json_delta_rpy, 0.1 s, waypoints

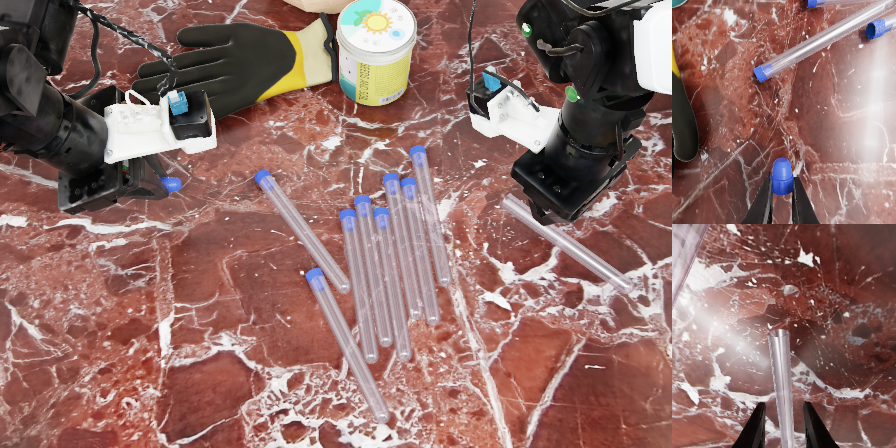R 288 -198 49, 5 1 -100, 69 -73 2, 26. L 303 179 64, 16 -46 -87, -99 -12 -12, 14. Camera -121 11 708, 51 -1 -86, 0 -100 0

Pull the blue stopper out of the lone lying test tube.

{"right": {"position": {"x": 40.2, "y": 59.8, "z": 20.0}, "rotation": {"roll": 7.7, "pitch": -9.4, "yaw": -20.4}, "grip": 0.30}, "left": {"position": {"x": -10.0, "y": 13.2, "z": -19.9}, "rotation": {"roll": 2.7, "pitch": 7.8, "yaw": 4.1}, "grip": 0.00}}
